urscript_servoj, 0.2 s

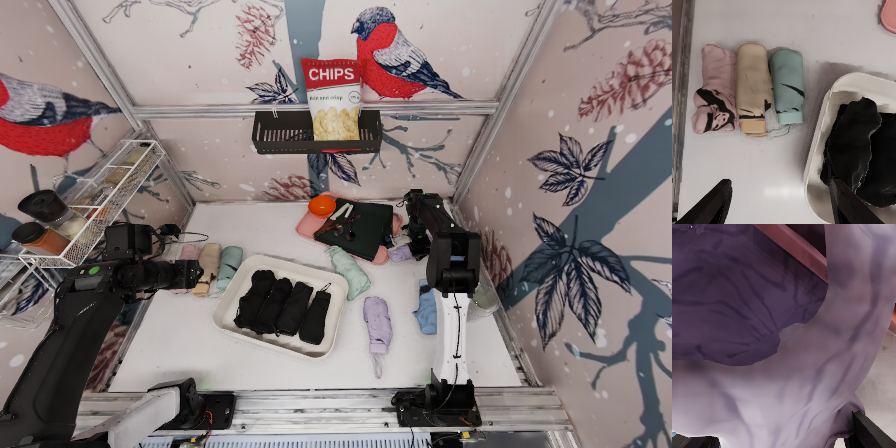R joints -1 139 119 -69 8 -100, 471 -345 25, 0 -16 -99, 99 12 -2, 76. L joints 9 64 64 -57 6 8, 278 333 213, 52 0 -85, 0 -100 0, 67. Camera -53 -56 797, 64 0 -77, -1 -100 -1
servoj([-0.0110, 2.4209, 2.0787, -1.2107, 0.1481, -1.7418]) # right
rq_move(37) # right
servoj([0.1593, 1.1172, 1.1179, -1.0024, 0.1016, 0.1388]) # left
rq_move(62) # left

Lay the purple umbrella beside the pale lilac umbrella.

servoj([-0.0117, 2.4168, 2.0871, -1.2130, 0.1564, -1.7440]) # right
rq_move(33) # right
rq_move(59) # left
